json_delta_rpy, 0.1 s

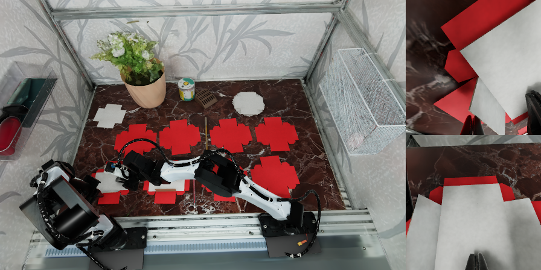R 227 330 16, 10 83 -54, 99 -13 -2, 1. L 163 385 37, 12 -24 -96, 82 -52 23, 0. Camera -154 3 903, 54 -3 -84, -8 -100 -2

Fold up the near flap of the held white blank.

{"right": {"grip": 0.03}, "left": {"position": {"x": 0.7, "y": -0.1, "z": 0.1}, "rotation": {"roll": 0.2, "pitch": -0.1, "yaw": 0.0}}}
